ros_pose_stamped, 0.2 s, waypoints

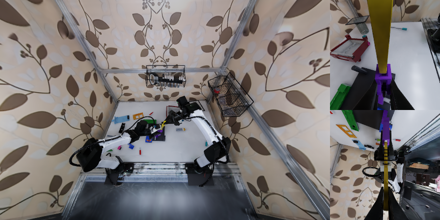R 233 -50 306, -12 83 -55, -96 -23 -15, 8. L 245 0 146, 29 -81 -52, -96 -25 -13, 20. Camera -140 -64 896, 64 2 -77, 1 -100 -2
right_pose: {position: {x: 0.2335, y: -0.0501, z: 0.3057}, orientation: {x: -0.712, y: 0.516, z: 0.332, w: 0.342}}
right_gripper: {position: 0.0078}
left_pose: {position: {x: 0.2445, y: 0.0000, z: 0.1460}, orientation: {x: 0.669, y: -0.557, z: 0.422, w: 0.251}}
left_gripper: {position: 0.0198}

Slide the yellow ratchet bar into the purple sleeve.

right_pose: {position: {x: 0.2313, y: -0.0541, z: 0.3173}, orientation: {x: -0.710, y: 0.512, z: 0.345, w: 0.338}}
right_gripper: {position: 0.0000}
left_pose: {position: {x: 0.2435, y: -0.0005, z: 0.1463}, orientation: {x: 0.668, y: -0.558, z: 0.421, w: 0.254}}
left_gripper: {position: 0.0000}
